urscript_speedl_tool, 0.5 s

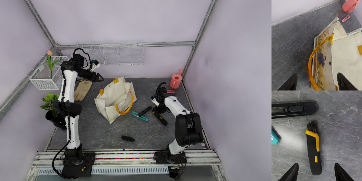R 175 797 427, -3 99 15, 85 -5 52, 63. L -281 604 604, 58 75 32, 74 -32 -59, 69. Camera 878, -1 78 63, 100 2 0

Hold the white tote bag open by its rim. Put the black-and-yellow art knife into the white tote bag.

speedl(in_tool([-0.007, -0.018, -0.006, 0.08, -0.20, -0.12]), a=5) # right
rq_move(83) # right
speedl(in_tool([0.000, 0.001, -0.002, -0.01, 0.00, 0.00]), a=5) # left
rq_move(69) # left
